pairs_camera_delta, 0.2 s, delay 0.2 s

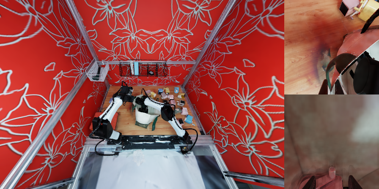R 7 243 897, -8 84 53, 99 12 -5, 45. L -108 48 844, 28 13 95, 94 16 -30, 10. Camera 879, 1 -64 -77

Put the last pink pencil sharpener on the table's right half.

R: position x=-1 y=+19 z=+6 rotation rx=-1.9 ry=+1.9 rz=-1.2 grip=+1 | L: position x=+0 y=+0 z=+0 rotation rx=+0.1 ry=-0.1 rz=-0.1 grip=-10
